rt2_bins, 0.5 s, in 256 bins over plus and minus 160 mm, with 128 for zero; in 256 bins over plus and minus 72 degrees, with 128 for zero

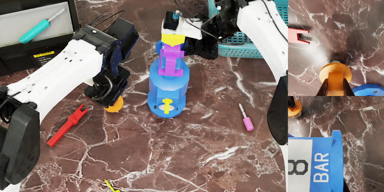R 468 -93 97, 4 56 -83, 100 -10 -2, 9. L 360 90 52, 0 0 -100, 86 -52 0, 22. Camera 7 -2 857, 41 1 -91, 0 -100 -1

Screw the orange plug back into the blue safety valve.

0 128 128 128 128 128 128 255 82 119 149 127 85 122 255
